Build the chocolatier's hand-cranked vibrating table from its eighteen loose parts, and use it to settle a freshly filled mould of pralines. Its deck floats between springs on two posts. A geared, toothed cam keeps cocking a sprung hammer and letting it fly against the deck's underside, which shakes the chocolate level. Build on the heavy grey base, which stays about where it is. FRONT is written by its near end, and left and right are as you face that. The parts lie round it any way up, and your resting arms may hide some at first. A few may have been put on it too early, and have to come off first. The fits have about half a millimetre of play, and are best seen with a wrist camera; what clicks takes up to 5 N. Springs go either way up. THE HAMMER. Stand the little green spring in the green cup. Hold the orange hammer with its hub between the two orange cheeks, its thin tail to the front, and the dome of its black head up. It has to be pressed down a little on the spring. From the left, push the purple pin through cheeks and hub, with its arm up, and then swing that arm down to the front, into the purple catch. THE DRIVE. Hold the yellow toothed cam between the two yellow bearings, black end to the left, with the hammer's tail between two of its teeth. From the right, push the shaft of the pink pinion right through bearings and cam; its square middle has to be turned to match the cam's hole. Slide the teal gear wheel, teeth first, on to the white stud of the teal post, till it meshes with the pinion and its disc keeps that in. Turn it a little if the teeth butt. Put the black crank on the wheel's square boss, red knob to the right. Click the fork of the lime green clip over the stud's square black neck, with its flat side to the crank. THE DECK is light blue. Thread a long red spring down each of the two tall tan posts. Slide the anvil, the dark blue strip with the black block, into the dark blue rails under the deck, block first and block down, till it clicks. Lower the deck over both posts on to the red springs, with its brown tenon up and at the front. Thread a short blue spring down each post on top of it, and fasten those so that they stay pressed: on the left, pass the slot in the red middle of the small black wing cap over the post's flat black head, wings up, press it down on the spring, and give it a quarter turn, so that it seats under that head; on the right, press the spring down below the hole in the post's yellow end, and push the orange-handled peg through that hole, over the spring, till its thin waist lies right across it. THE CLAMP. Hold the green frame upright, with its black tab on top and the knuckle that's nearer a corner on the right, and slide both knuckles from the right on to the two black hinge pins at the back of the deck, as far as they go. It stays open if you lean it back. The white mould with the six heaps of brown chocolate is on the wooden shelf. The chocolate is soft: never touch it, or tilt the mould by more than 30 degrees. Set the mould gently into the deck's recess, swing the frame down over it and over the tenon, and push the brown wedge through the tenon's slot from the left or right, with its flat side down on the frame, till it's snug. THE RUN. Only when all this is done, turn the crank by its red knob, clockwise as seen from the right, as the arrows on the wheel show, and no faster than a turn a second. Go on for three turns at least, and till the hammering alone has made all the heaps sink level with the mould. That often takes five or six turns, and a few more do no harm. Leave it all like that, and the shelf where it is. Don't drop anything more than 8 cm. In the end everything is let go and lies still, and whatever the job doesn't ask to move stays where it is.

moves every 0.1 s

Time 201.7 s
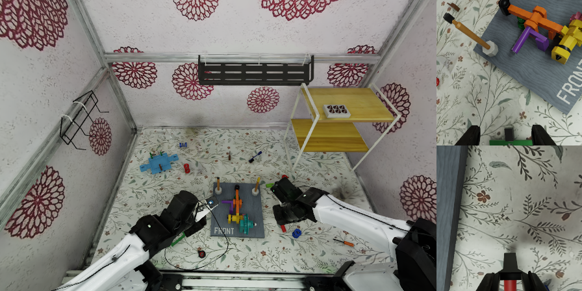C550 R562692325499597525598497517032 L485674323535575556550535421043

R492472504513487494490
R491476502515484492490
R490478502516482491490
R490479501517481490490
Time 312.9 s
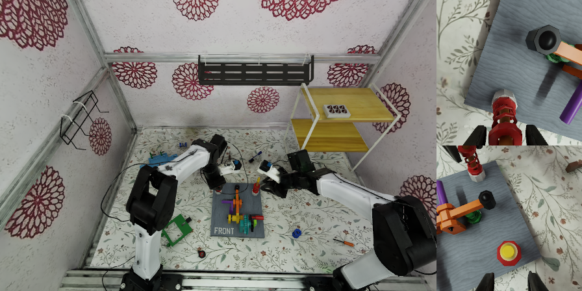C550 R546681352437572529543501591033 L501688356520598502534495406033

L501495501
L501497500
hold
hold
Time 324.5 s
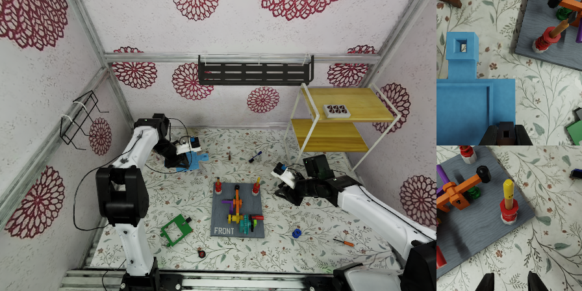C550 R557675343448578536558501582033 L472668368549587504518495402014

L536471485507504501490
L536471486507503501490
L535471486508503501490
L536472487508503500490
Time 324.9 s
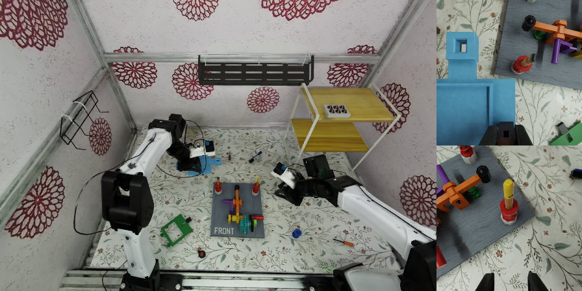C550 R557675343448578536558501582033 L485665361548588501512494401014

L536473487508504500490
L536474488508503499490
L536476488508503499490
L537477488509503499490
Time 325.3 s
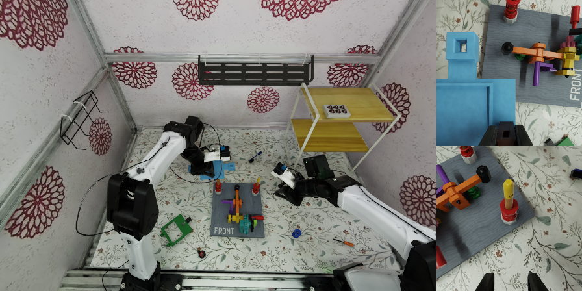C550 R557675343448578536558501582033 L497664355548588498506494400014

L537477488509503499490
L541480487508504498490
L538481488508504497490
L532481492508502497490
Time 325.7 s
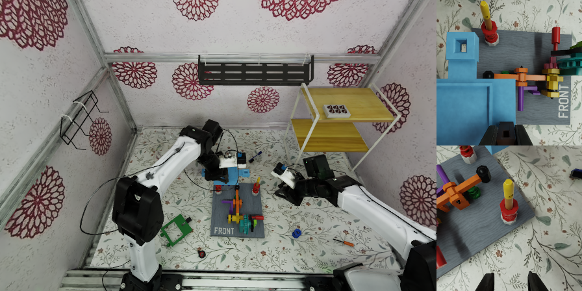C550 R557675343448578536558501582033 L510663348547588494498494400014

L523482497508501497490
L519482499508500497490
L517483501508500497490
L516484502508500497490
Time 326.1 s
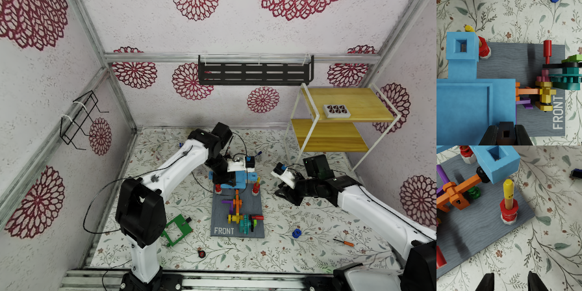C550 R557675343448578536558501582033 L516663345547588493496494400014

L514485502508501497490
L513485503508501497490
L514484503508502496490
L515486502507502495490
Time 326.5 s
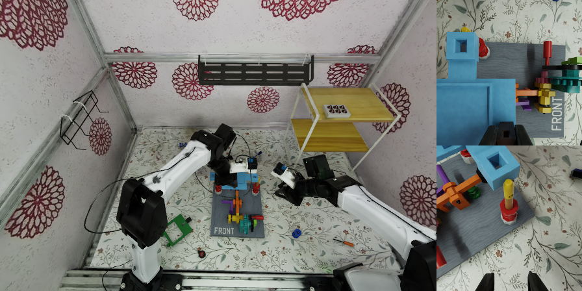C550 R557675343448578536558501582033 L517664344545589494498495400014

L517487501507503494490
L517487501507503494490
L516488501507504494490
L515487501507504494490
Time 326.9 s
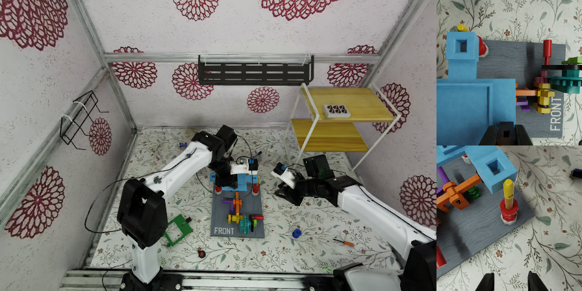C550 R557675343448578536558501582033 L517665343544590494499494400014

L515486502507504493490
L515485502507504493490
L515484503507504493490
L515483503507504492490
L515483503507504493490
L515483503507504493490
L515483503507504493490
L515484503507504493490
L510486503505503494490
L507488503504502495490
L505489502503502496490
L502491502502501497490
L499492502501501498490
L497494502501501499490
L494495502500500500490
L494495501
L495495501
L495495501
L495495501
L495495501
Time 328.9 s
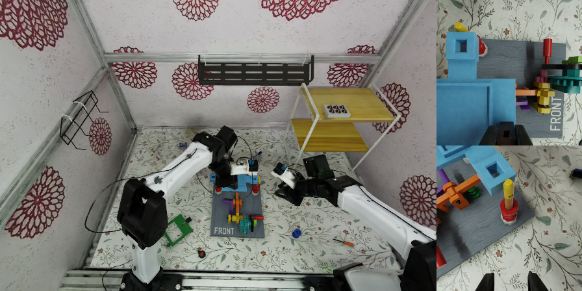C550 R557675343448578536558501582033 L517666343543590494498494400014

L495495501
L496495501
L496495501
L497496502
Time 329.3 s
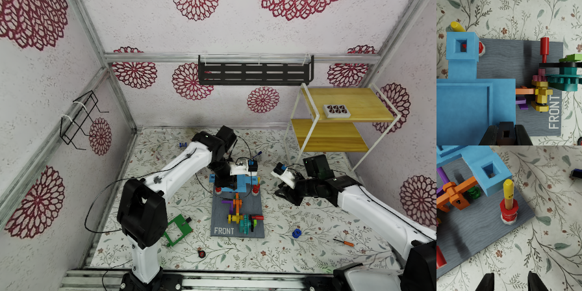C550 R557675343448578536558501582033 L516665342543590493497493400014

L498497502
L499497502
L499497501
L499498501
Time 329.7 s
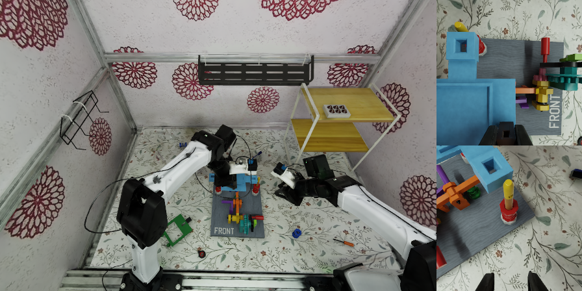C550 R557675343448578536558501582033 L516665343543590493497494400014

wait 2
L500495501501500498490
L500491501502501497490
L499486501504502495490
L499481500506503494490
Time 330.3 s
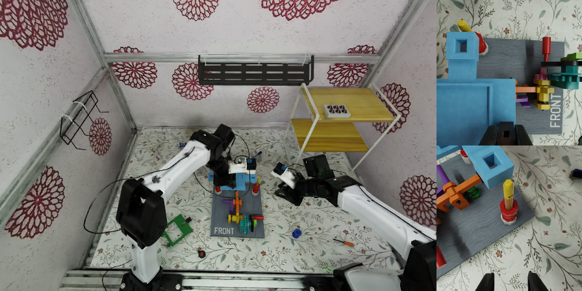C550 R557675343448578536558501582033 L515664343544589494497494400014

L501479500506503494490
L503481501506503494490
L508488501505502496490
L513493501504502497490
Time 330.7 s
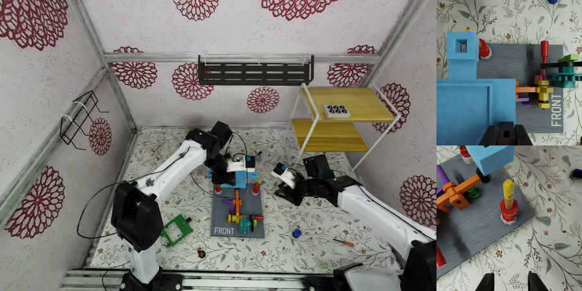C550 R557675343448578536558501582033 L515660343547588496496498400014

L517494502504501497490
L518494503503501497490
L516496503503500498490
L513500504
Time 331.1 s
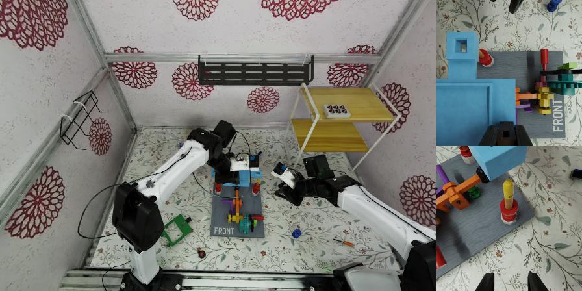C550 R557675343448578536558501582033 L518657343549587498494501400014

L512506504
L510509504500500499490
L508512505
L506514504
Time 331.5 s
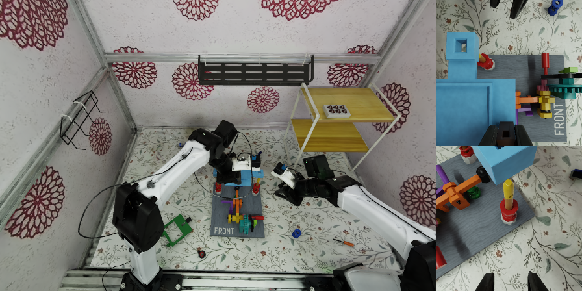C550 R557675343448578536558501582033 L520657344550586499494502400014

L505516502498500501490
L504516500
L504516500
L503516500
L503516500
L504516500
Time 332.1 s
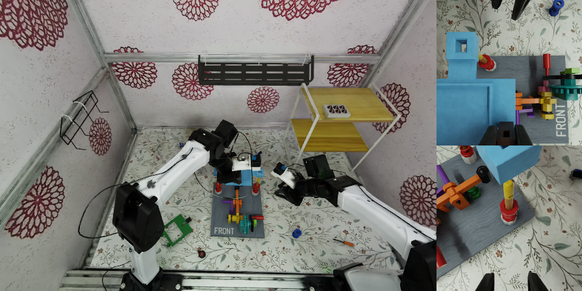C550 R557675343448578536558501582033 L520657344550586499494503400014

L504516500
L503514500
L503509500
L502502500
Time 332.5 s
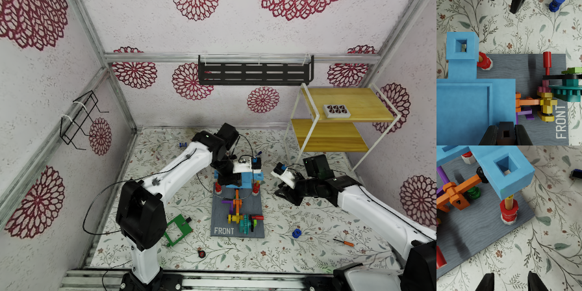C550 R557675343448578536558501582033 L521661344549587497494500400014

hold
hold
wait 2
L500502499
L500505499
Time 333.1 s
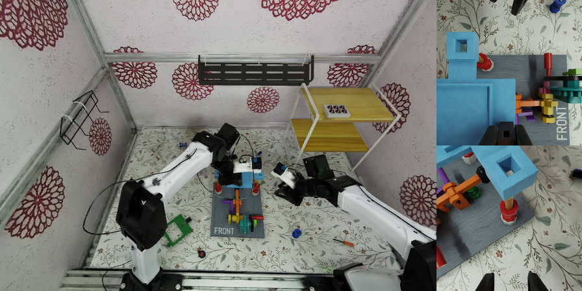C550 R557675343448578536558501582033 L521662344549587497494500400014

L500506499
L500506499
L500505500
L500505500
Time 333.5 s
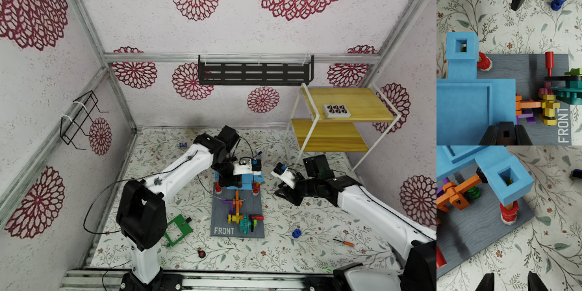C550 R557675343448578536558501582033 L521665344549587497494500400014

L500506499
L500506499501499499490
L500506499
L500505499
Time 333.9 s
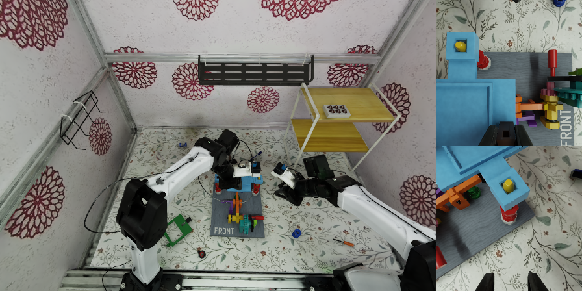C550 R557675343448578536558501582033 L521668344549587497495499400014

L500502500
L500501500
L499502499
L499504499502500500490
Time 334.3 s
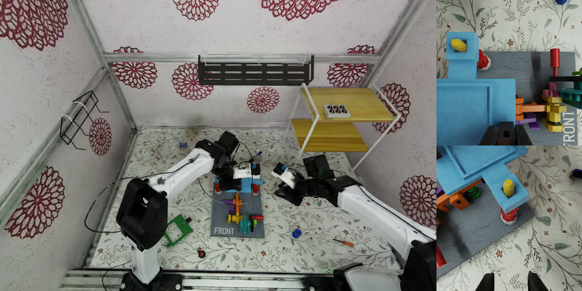C550 R557675343448578536558501582033 L521671344549587497495499400014

L499503499
L499502499
L499503499
L499503499
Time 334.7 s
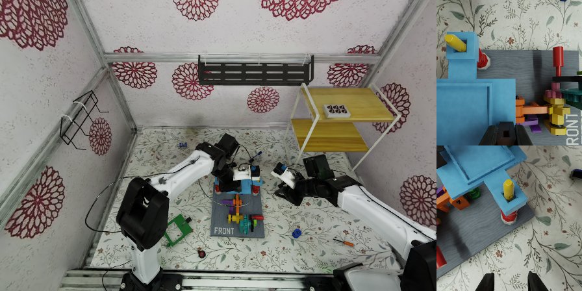C550 R557675343448578536558501582033 L521673344549587497495500400014

L499504499
L499504499
L499504499
L499504499502501500490
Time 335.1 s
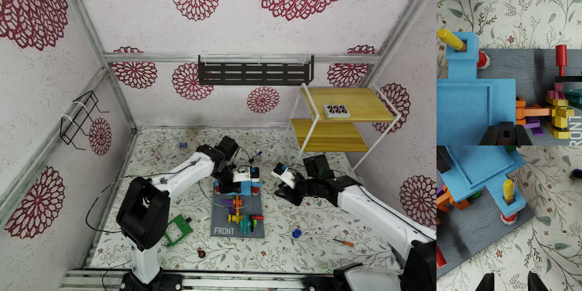C550 R557675343448578536558501582033 L521675344549587498495500400014

L499505499
L499505499
L499506499
L499506500
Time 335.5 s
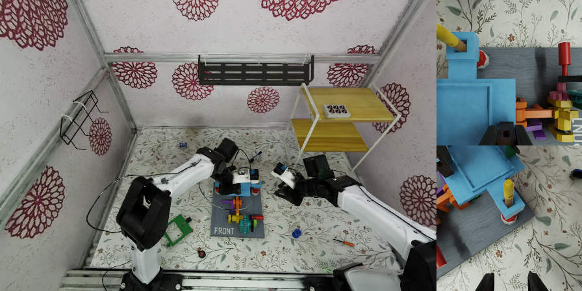C550 R557675343448578536558501582033 L521678344549587498495501400014

L500504500
hold
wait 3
L499501500501501500514
L499501500500501500509
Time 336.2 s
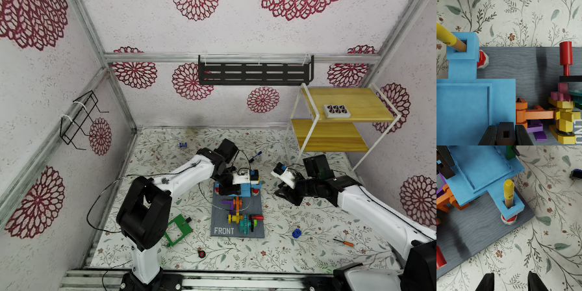C550 R557675343448578536558501582033 L521678344550587499495501400019

L499500500500501501507
hold
L498500498
L498500499
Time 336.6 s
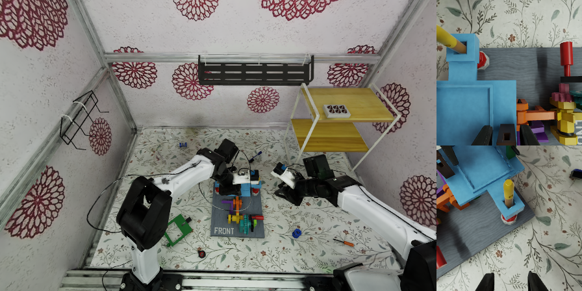C550 R557675343448578536558501582033 L521678344550587499494502400023

L498500499
hold
hold
hold
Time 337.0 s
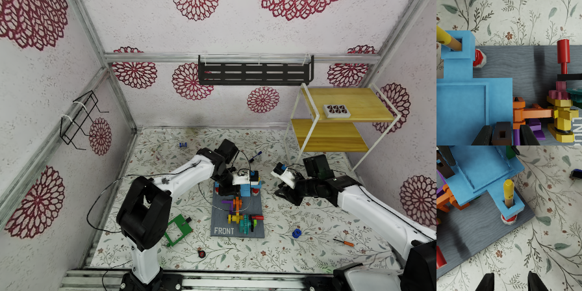C550 R557675343448578536558501582033 L521679343549587498494501400023

L501499502
hold
hold
hold
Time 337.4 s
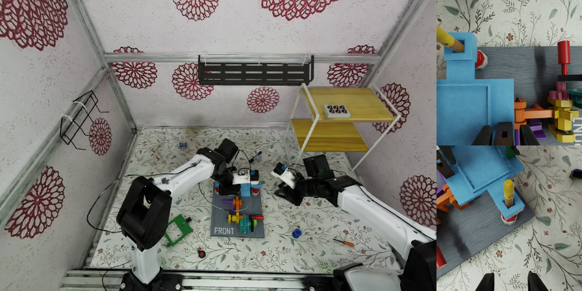C550 R557675343448578536558501582033 L521678343549587498494501400023

hold
hold
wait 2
R499498507499504501490 L496494501
R498497513499509502490 L492489502500499499500
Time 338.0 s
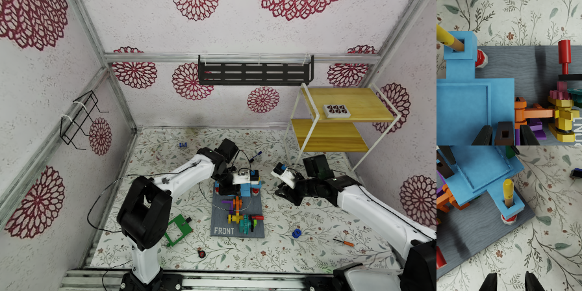C550 R557675343448578535559502581026 L521678343549587498494501400023

R497495521498515503495 L487481501
R497490529498520504500 L483474500
R495486533497524505500 L485473499
R495484536497526505500 L488473497
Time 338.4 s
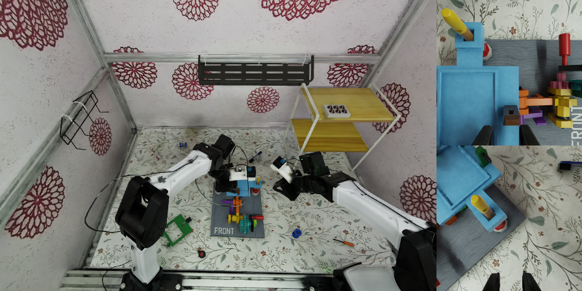C550 R557675349452578539571509569023 L518675345547588498495500400023

R495485535496527505500 L495480494
R496486535496528505500 L500487494
R497488535496528506500 L501489495
R497489535496529506500 L501489496502500497500
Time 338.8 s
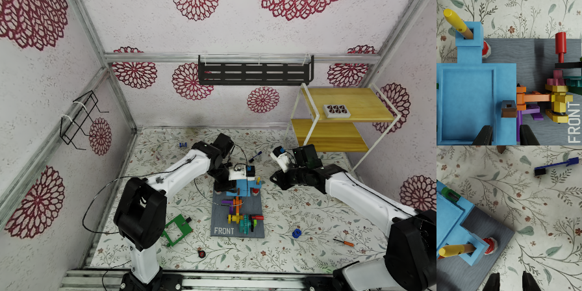C550 R555674357457579544584517552023 L517674344547588497495500400023

R497492534496529506500 L500489497502500497500
R496493534496529505500 L500489497502500497500
R497495533496528505500 L499489497502500497500
R498495533496528505500 L500489497502500497500
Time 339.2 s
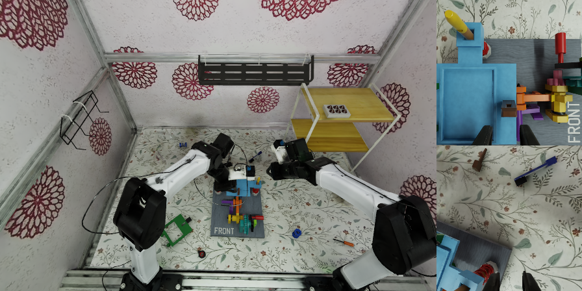C550 R554675366465581548593526525023 L517673344548588498495500400023

R498496532495529505500 L500491497
R498497532495529505500 L500495497
R498498530494529505500 L500501498
R500499528494529504500 L500503498
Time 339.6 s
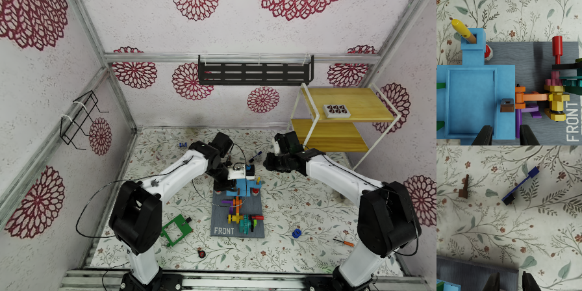C550 R552676376473582550595532499023 L517671344549587499495502400023

R500501528494529504500 L501502499
R499503527494528504500
R499509527494528504500
R500514526494528503500
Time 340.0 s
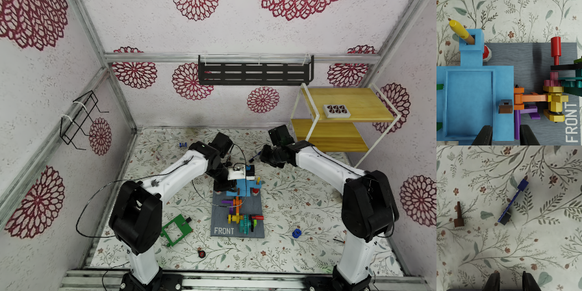C550 R550679384480584550589537473023 L517671344550587499494502400023

R501519526493529503500
R501522525493529503500
R501521524494528503500
R501519521494525502500
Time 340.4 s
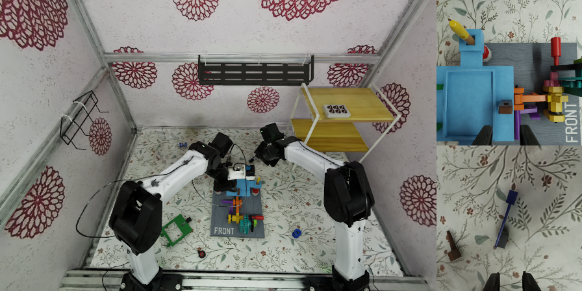C550 R549687393487587547577539449023 L517671344550587499494502400023

R502514516495521501500
R502510514497518500500
R503508511497516499500
R503507510498514498500
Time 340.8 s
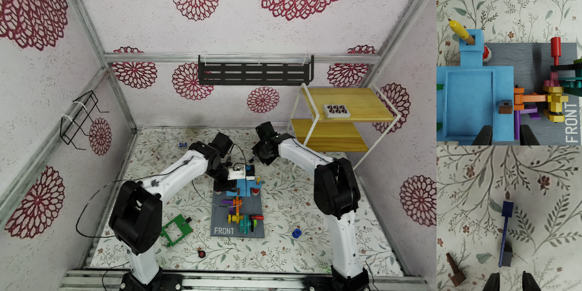C550 R549691397491589545566539436023 L517671344550587499494502400023

R503506509499511498500
R504506506499509497500
R503504506499508497500
R502502508500508498500
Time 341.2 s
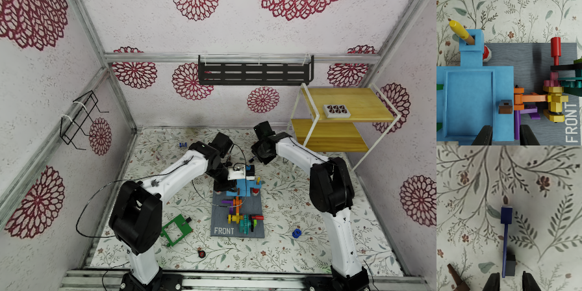C550 R548693399492589544561539431023 L517671344550587499494502400023

R502502509501507498500
R503501507501506498500
R504501505501505497500
R505500504501504496500
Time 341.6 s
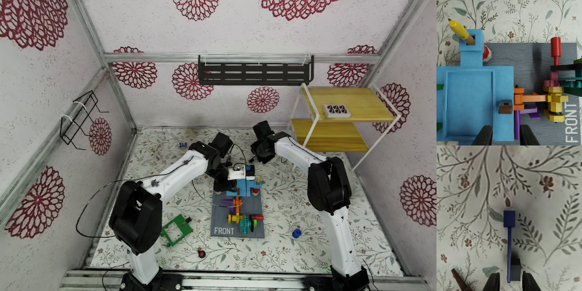C550 R548694401492589544557540429023 L517671344550587499494502400023

R505499503501503496500
R505499503501503496500
R505499503501503496500
R504499502501502496500
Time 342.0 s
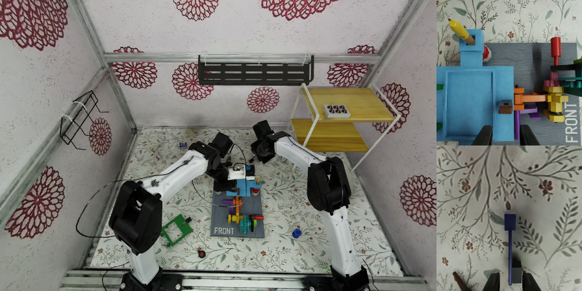C550 R548694401494589545557540428023 L517671344550587499494502400023

R503500501500501497500
hold
hold
hold
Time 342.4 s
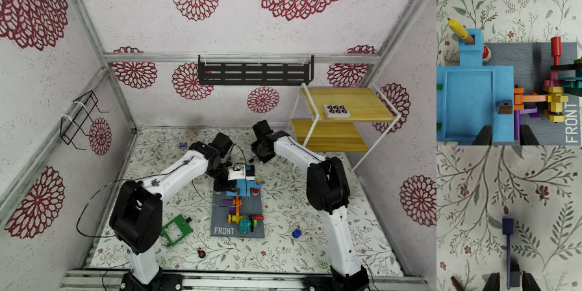C550 R549694402497589545557539427023 L517671344550587499494502400023

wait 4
R496506504501499501500
R493511507
R493511507
R493511508
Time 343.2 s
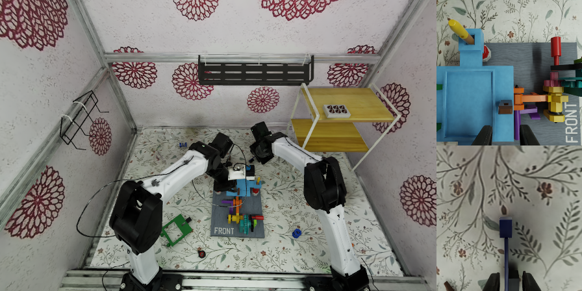C550 R548697402497590544557538427023 L517671344550587499494502400023

R495508509502499502500
R496505511503499502500
R496505510503499502500
R497505509502499502500
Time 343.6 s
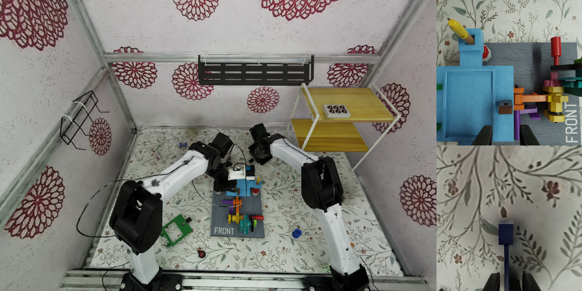C550 R548701403497590544557537427023 L517671344550587499494502400023

R498505508
R498505508
R499505507
R500503507
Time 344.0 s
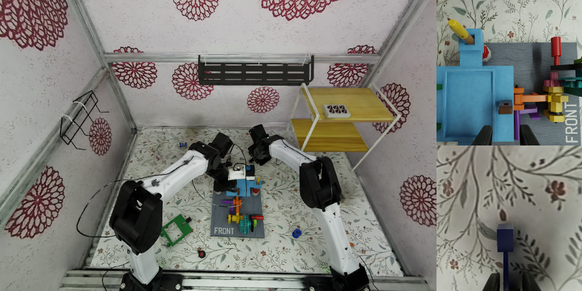C550 R547703404497590544557537427023 L517671344550587499494502400023

R500500506
R500498506
R499498505
R499498505
R500498505
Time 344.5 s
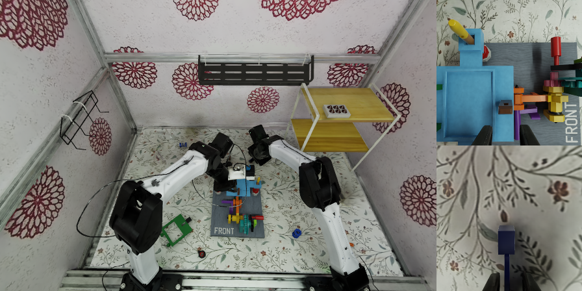C550 R547703405496590544557538428023 L517671344550587499494502400023

R499498504
R499499502
hold
hold
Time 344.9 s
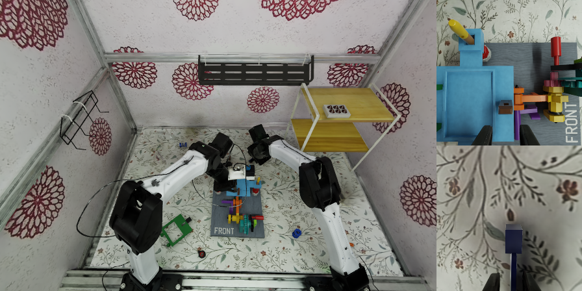C550 R546703405495589545558540429023 L517671344550587499494502400023

hold
hold
hold
R501501500499501499477
